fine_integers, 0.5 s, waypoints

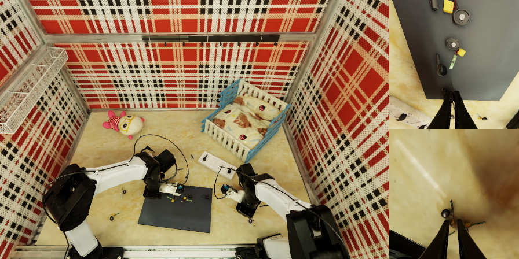R 170 -261 17, 0 0 -100, 83 -56 0, 14. L 230 103 43, 0 1 -100, -99 11 0, 4. Camera -118 -56 885, 64 0 -77, 0 -100 0
17033,-26122,1694,-27747,-14694,47,1367,23033,10330,4252,-20894,23365,172,359

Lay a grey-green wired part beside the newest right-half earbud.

17065,-26114,2300,-27796,-14724,63,40,22949,10372,2510,-20842,23397,101,0
